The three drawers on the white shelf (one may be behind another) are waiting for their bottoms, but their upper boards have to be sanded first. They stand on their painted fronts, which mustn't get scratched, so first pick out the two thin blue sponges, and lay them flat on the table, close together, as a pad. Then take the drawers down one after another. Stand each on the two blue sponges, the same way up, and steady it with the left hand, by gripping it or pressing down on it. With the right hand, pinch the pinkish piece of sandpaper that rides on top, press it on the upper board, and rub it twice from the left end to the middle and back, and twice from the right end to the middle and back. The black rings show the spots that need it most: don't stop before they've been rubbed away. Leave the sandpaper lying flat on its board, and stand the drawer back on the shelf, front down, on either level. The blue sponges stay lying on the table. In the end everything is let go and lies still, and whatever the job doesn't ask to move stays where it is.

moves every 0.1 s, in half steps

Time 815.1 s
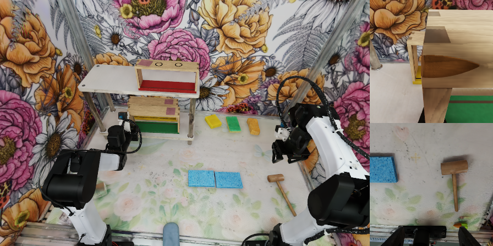C546 R601651346501600499600499501060 L443660407505515599600498495007

L506540578492502504494
L504554542492502504495
L503566518494502504495
L502570502490502505495
L502564496492502504495
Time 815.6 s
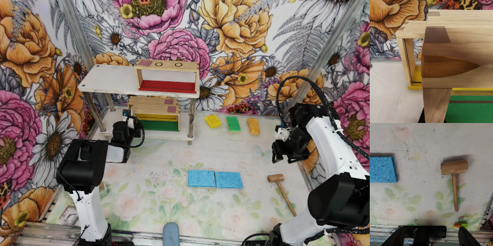C546 R601651346501600499600499501060 L444667415505519598600498495007

L502550494492502504495
L502542492494502504494
L501538490494502504540
L501538490494502504540
L501542490492502504527
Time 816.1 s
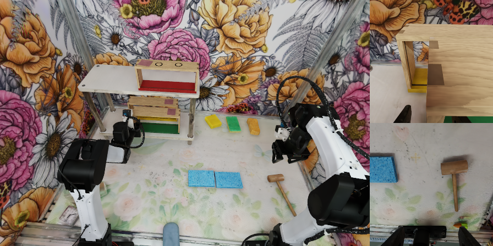C546 R601651346501600499600499501060 L444666415505515599600499495045

L501556488486502505500
L501562488482502505500
L501566486482502505500
L501564486482502505500
L501552490486500503500
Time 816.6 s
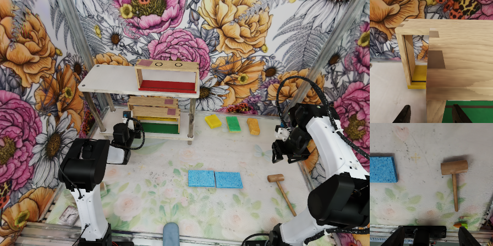C546 R601651346501600499600499501060 L444670415505518598600499495045

L504524498494500500500
L502504500
hold
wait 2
L503492478
L502488456502502502500
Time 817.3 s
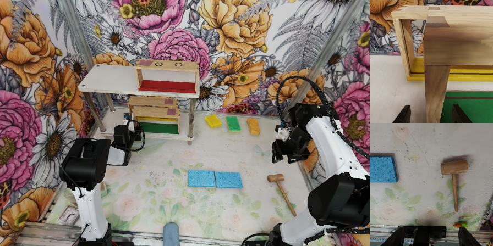C546 R601651346501600499600499501060 L444674412505521598600499495045

L498486412500500502500
L494466386502500502500
L498438378500498502505
L500420386498496502505
L510386425496496502500
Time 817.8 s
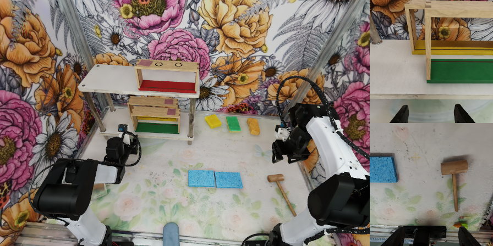C546 R601651346501600499600499501060 L444667390506524597600499495050

L516374457490494503500
L521366481488494503500
L524360493486494503500
L521360489486492503500
L519362487486492503500
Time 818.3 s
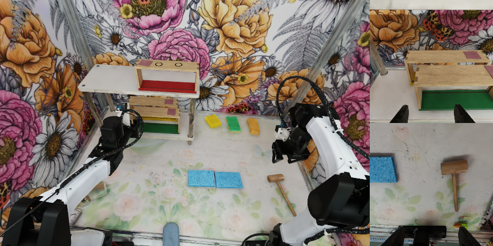C546 R601651346501600499600499501060 L452633389506520598600500494050

L519362483486492503500
L517358483488492503500
L515366481492492500500
L513382485492494500500
L512420491490494501500
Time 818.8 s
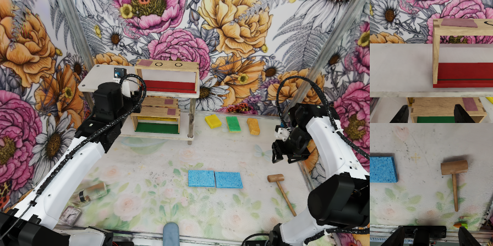C546 R601651346501600499600499501060 L458599388506517598600500494050

L508442496490496503500
L504464496492496500500
L500470496496496500500
L498482494
L496488494
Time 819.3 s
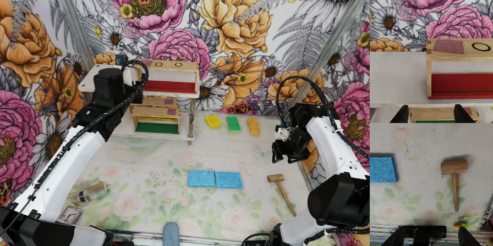C546 R601651346501600499600499501060 L460592389505519598600501494050

L494490494
L494488494
L494486494
L494486494
L496486494
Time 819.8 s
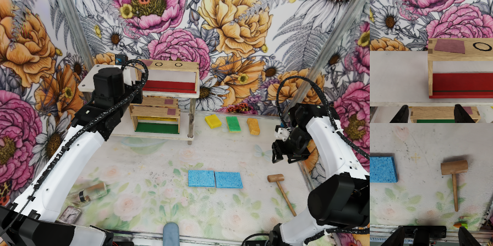C546 R601651346501600499600499501060 L460592389504519598600501495050

L498492496
L498496498
L500498498
hold
hold
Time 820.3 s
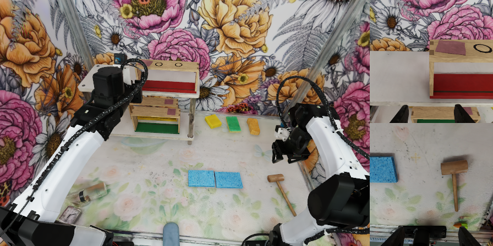C546 R601651346501600499600499501060 L459591388504519598600500496050

L503508514504502500490
L504518530506502498490
L505536552506504498494
L508556570502504500500
L504556580498502500500
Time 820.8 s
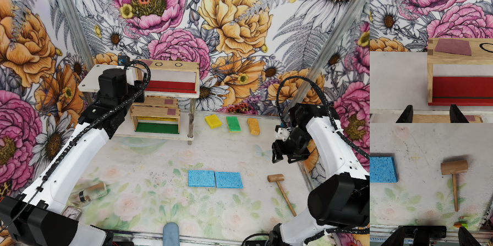C546 R601651346501600499600499501060 L460596395504519598600500496041

L504542580
L504520574
L501494568508504500500
L499476550510502497500
L496476534510502499500
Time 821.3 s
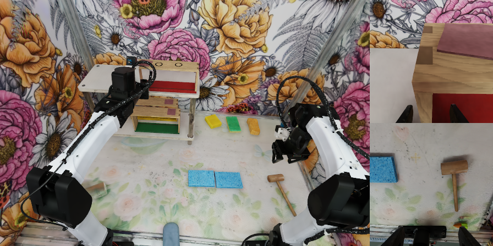C546 R601651346501600499600499501060 L461603408503522597600500497041

L497482518508502500500
L497488512506502500500
L497490510506502500500
L496490508506502500500
L496492508
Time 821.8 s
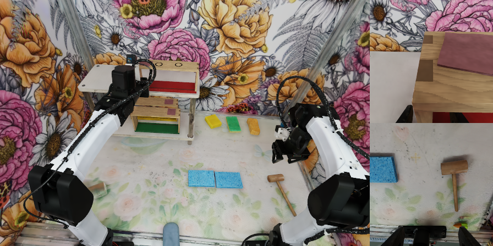C546 R601651346501600499600499501060 L461602409503521598600500497041

L496492508
L498494506
L500498506
hold
hold
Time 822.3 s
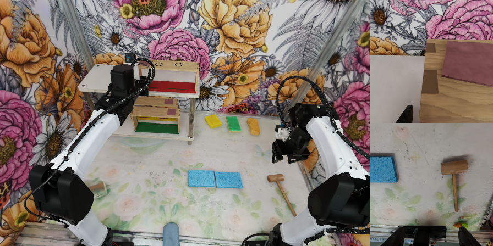C546 R601651346501600499600499501060 L460601410504519598600499496041

hold
hold
hold
L500502498498500500460
L500502498498500500460
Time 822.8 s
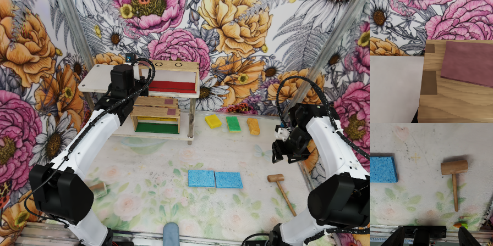C546 R601651346501600499600499501060 L460601410504519598600500496012

L500502498498500500484
L500502498498500500495
L500502498498500500495
L500502498498500500495
L500462494506500496495
L497420490512500491495
L494408458514498491494
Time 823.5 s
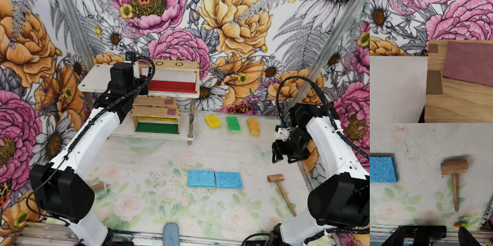C546 R601651346501600498600499501060 L460599410504520598600500496007

L490400428518496491495
L486416379517494489494
L478416339521490489494
L489434322525488485495
L501448332529488483494
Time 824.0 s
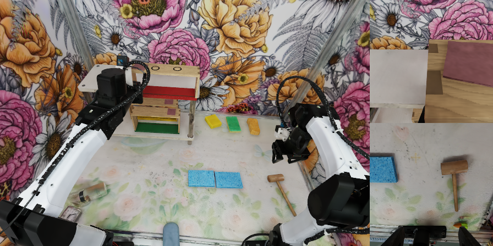C546 R601651346501600498600499501060 L460594387502519598600502497007

L528496376527486479494
L548534417525484477495
L563564449521484475494
L566574459521484473494
L562564457522482469495
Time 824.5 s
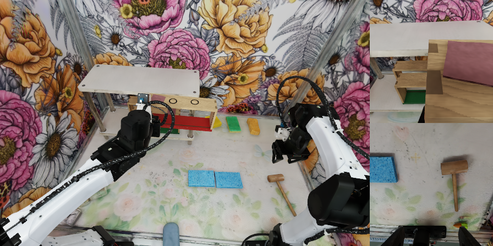C546 R601651346501600498600499501060 L476616371503521598600505496007

L560548453526482463495
L564544455528482459494
L568556459524482459494
L570574460518482463495
L570582460516484465495
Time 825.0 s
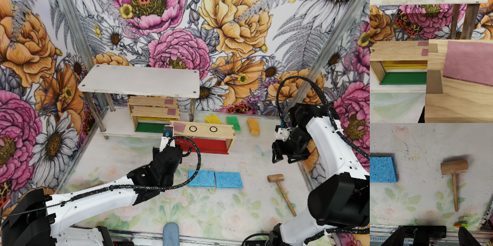C546 R601651346501600498600499501060 L495638361504518598600503496007

L570580458514484465494
L568580459512484465494
L560568461512486467495
L550560465510486469494
L535544472511486473494
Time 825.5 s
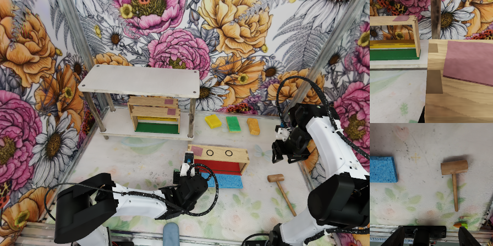C546 R601651346501600498600499501060 L511662352504519598600503495007

L527530479509488476494
L515514485509490482495
L509504490507492486494
L504488494507490484494
L500478498507490482495
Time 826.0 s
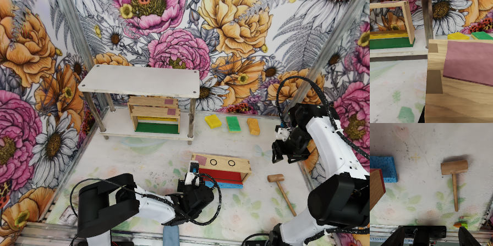C546 R601651346501600498600499501060 L515670350504520598600506494007

L498472500509490480494
L494474498509490482494
L494476498509490484495
L494476498507490484494
L494480498507490486495
